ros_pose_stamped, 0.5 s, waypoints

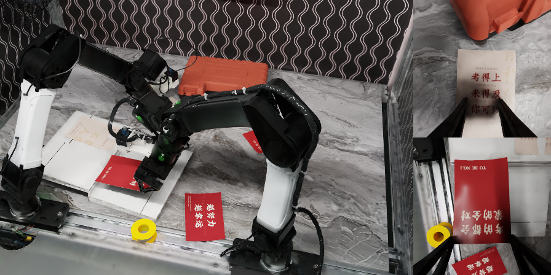R 121 17 94, 5 38 -92, 99 -12 0, 91. L 427 97 16, 42 -20 -89, -44 -90 0, 51. Camera -569 -286 938, 70 17 -70, 23 -97 0
right_pose: {position: {x: 0.1213, y: 0.0168, z: 0.0940}, orientation: {x: -0.732, y: -0.651, z: -0.149, w: 0.130}}
right_gripper: {position: 0.0908}
left_pose: {position: {x: 0.4270, y: 0.0965, z: 0.0164}, orientation: {x: 0.947, y: -0.217, z: 0.233, w: 0.052}}
left_gripper: {position: 0.0505}

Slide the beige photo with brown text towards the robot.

right_pose: {position: {x: 0.1212, y: 0.0167, z: 0.0939}, orientation: {x: -0.733, y: -0.651, z: -0.149, w: 0.130}}
right_gripper: {position: 0.0884}
left_pose: {position: {x: 0.4297, y: 0.0953, z: 0.0179}, orientation: {x: 0.945, y: -0.218, z: 0.239, w: 0.057}}
left_gripper: {position: 0.0515}
